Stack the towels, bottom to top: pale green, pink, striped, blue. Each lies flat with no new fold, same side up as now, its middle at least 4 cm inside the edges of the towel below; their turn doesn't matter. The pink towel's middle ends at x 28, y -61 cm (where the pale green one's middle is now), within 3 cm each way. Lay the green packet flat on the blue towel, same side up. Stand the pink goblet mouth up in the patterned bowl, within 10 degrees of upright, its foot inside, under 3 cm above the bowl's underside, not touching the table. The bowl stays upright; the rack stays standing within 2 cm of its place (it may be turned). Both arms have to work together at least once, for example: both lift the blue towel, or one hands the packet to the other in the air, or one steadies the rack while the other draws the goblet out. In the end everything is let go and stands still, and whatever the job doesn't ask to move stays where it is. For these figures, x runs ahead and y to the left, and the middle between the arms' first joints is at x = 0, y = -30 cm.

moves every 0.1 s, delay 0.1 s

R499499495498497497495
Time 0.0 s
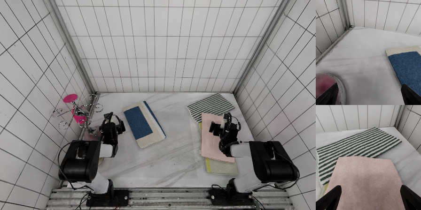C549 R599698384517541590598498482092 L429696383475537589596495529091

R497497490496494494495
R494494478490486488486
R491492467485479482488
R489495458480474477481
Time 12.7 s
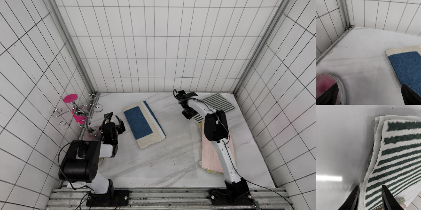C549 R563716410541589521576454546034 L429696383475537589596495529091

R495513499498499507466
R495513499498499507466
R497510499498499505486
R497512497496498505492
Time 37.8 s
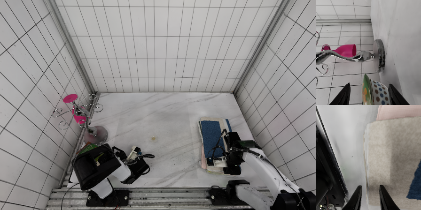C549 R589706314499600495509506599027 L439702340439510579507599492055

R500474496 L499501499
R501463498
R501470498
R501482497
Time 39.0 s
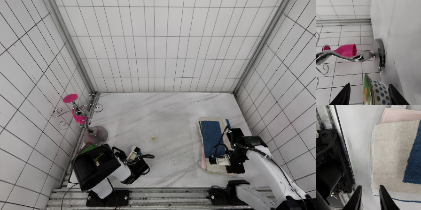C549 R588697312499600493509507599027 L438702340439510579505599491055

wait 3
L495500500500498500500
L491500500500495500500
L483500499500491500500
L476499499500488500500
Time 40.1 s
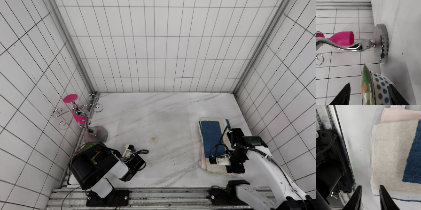C549 R589697313499600493509507599027 L427702338426511566508599493055

L487499498499492501500
L492500500499495501500
L495501500499498501495
L497501500499499501495
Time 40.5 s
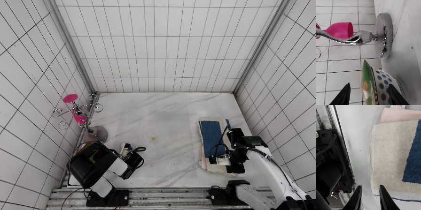C549 R589697313499600493509507599027 L425702338422511562509599494054

L498500500499499501490
L499499502500499500490
L500499502500499500490
L500499502500499500490
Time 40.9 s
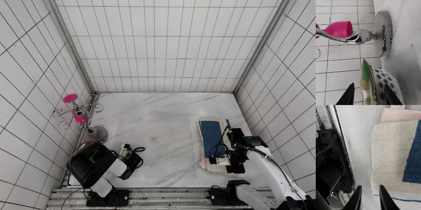C549 R589697313499600493509507599027 L424702337422511561508599493041

L500499502500500500490
L500499502500500500490
L500500501500500500490
L500501499500500500490
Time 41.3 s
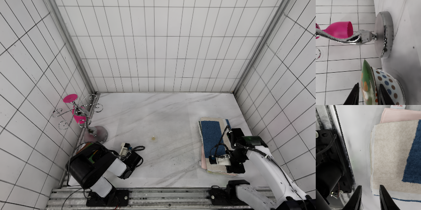C549 R589697313499600493509507599027 L424702338422511561508599493026

L499501498499500501490
L499501498499500501490
L499500499500500501492
L500500499500500501494
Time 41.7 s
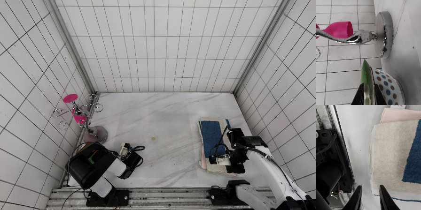C549 R589697313499600493509507599027 L424702338422511561509599493011

L500500499500500501495
L500500499500500501495
L500500500500500500495
L501499501501500500495
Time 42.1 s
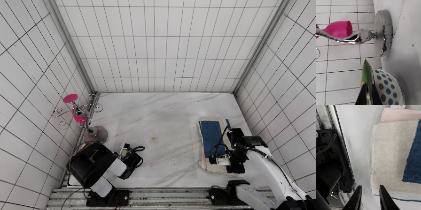C549 R589697313499600493509507599027 L424702337421511561508599492006

L501499501501500500495
L501499501501500500505
hold
R496494505502498501500 L500495501
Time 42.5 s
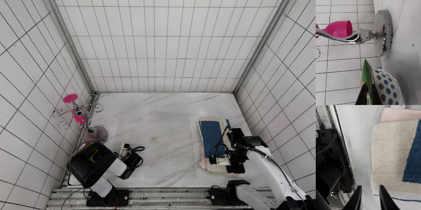C549 R589697313499600493509507599027 L424702337421511561508599492006

R492489509504497502500 L501491501
R481474520509493505500 L502480501500501500500
R471464527512490508500 L504472502
R462459533515487512500 L517471506497509499500
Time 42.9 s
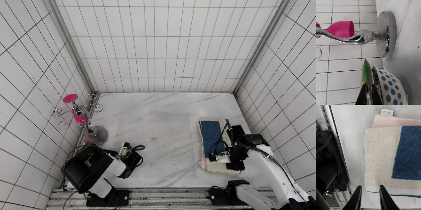C549 R586691318498600501504499600027 L424699338421511561510599495006

R459461534516487514500 L531476510493516500500
R456470536518485516500 L542483514491524501500
R453476540520483517500 L549487520489527502500
R450484545524480519507 L554488527491531502500
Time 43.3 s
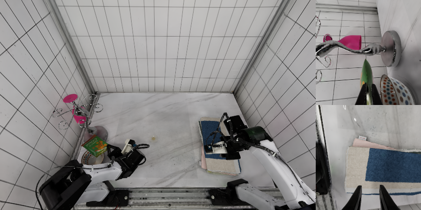C549 R576679329486597518490481598027 L434690342433514573512599493006

R447488549527478520507 L559488532492535502500
R445492552530476521508 L564486536494539501500
R444497553531475522505 L570481539497542499500
R442496555533474523507 L572479538500544498500
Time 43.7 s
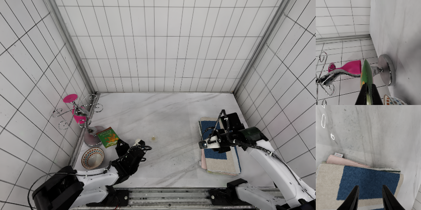C549 R563678341466588534477457587037 L449689350458522588507598479006

R441493556535473524505 L571478537502545498500
R440489557538472524507 L572474534505546496500
R439485556540472525505 L574470531508548494500
R440481555541472525507 L574469526510549493500
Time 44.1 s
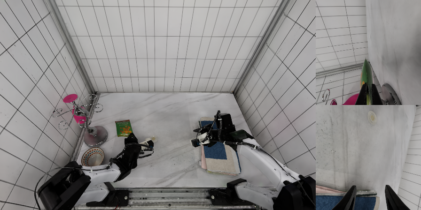C549 R549682355442569544470433568045 L465689360492529596498596471006

R440477553542472525500 L572468522512549493500
R442473549542472525506 L571466518513549492500
R445472544542473525500 L571463515515550491500
R454469531537477522500 L569462511516549491500
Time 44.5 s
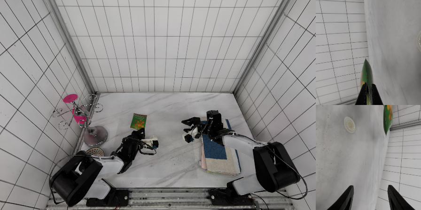C549 R535687372421543544474412540053 L481690368530529591492596472006

R463463522533481518500 L566462508517548491500
R474460509526486514500 L554463502516540492500
R482466501518490509500 L542465498515533493500
R488478496511493506500 L528468493514523494500
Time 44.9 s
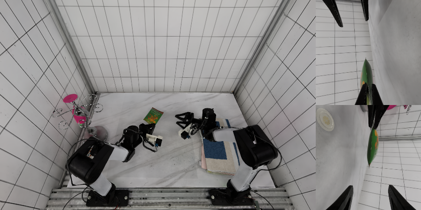C549 R526683381411522540483403514054 L496687373563523574490597479006

R490487494506494504500 L518473493512515496500
R491490495505495503500 L511477494511510497500
R492492495504496503500 L508479497511507497500
R494494496503497502500 L507479498510506497500
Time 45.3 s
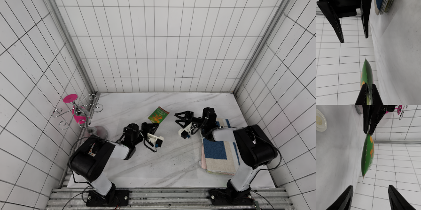C549 R525679380409517538485401508054 L500685372571520567490598482006

R496496498 L506479499510506497500
L504481499509504497500
L503485501507503498500
L501490501505501499500
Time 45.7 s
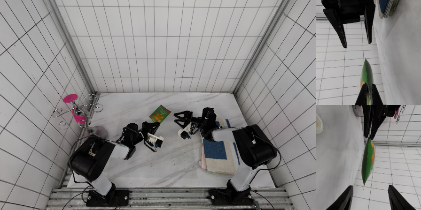C549 R524678379408515536486401505054 L502681372575515565491599488006

L500495501
hold
hold
L499502500
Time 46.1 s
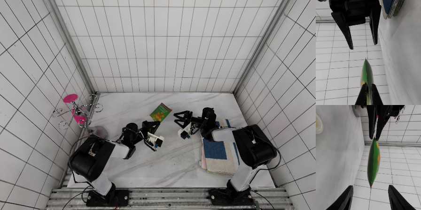C549 R524678379408514536487401505054 L502679372576511565491599492006

L499502500
L499502500
L499502500
L499502500
L499502500
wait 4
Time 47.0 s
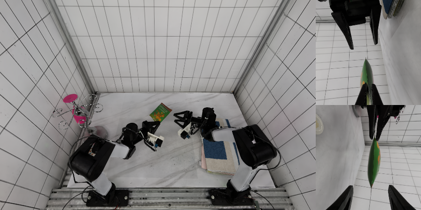C549 R524678379408515536486401506054 L502679372575511565491599492006

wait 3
R489501505
R477501509
R469502512
R470503513
R477503513
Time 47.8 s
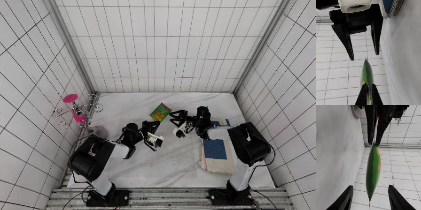C549 R516678381407515534486401505054 L502679372575511565491599492006

R481503513
R488503510
R493503507
R498502504499502500495
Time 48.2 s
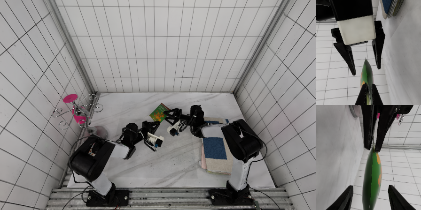C549 R509679384408515535486401505054 L502680372575512565491599492006

R500501503500501500495
R500501502500501500490
R500501501500500500490
R500501501500500500490
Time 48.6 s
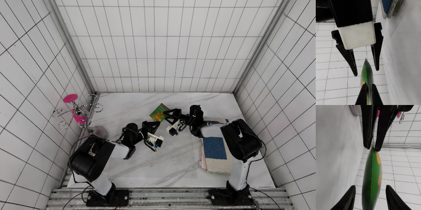C549 R509679385408515536486401506044 L502680372575512565491599492006

R500501501500500500490
R500501501500500500490
R500501500500500500490
R500500500500500501490
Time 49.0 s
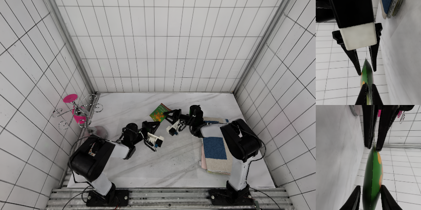C549 R509680385408515536486401506029 L502680372575512565491599492006

R501500500500500501490
R500499500500500501490
R500498500501500500490
R500497500501500500491
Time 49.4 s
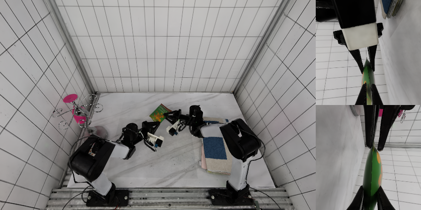C549 R509680385408516536486401507018 L502680372575512565492599491006

R501497500501500500495
R501497500502500500495
R500498500501500500495
R500498499501500500505
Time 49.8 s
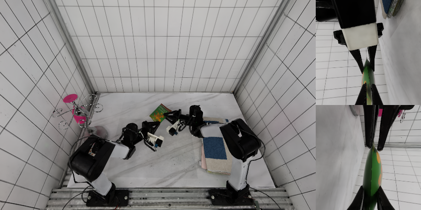C549 R508680385408515536486401507018 L502680372575512565492599491006

R500498499
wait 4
L500500500500500500536
L500500500500500500536
R501500499500500500505 L500499501500500499522
R501499499500500500505
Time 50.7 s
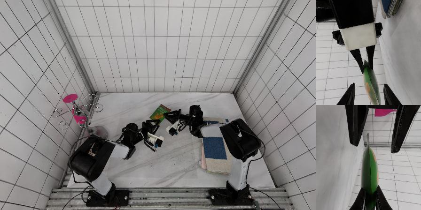C549 R508680385408515536486401506013 L502680372575512565491599492041

R501499499
R500499499
R500499500500500500505
hold
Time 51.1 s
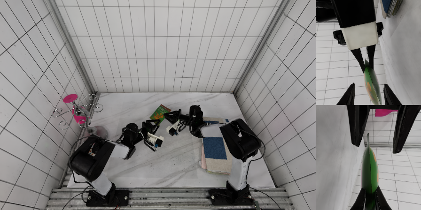C549 R509680385408515536486401506012 L502680372575512565491599492041

L494499495
L488498491
R511496496 L474499477497498499510
R523493491500502500500 L464500466495496499510
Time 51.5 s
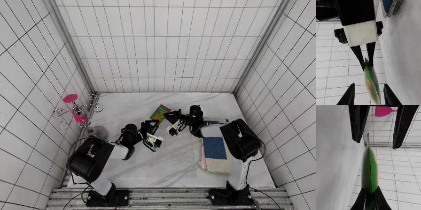C549 R509680385408515536486401506012 L499679371574511566492599492043

R536493486499511500500 L462506472489484494515
R545494486498519500500 L466513486483473490510
R549498487496529499500 L464520502479464485512
R552499491495537499500 L459522508478458482507
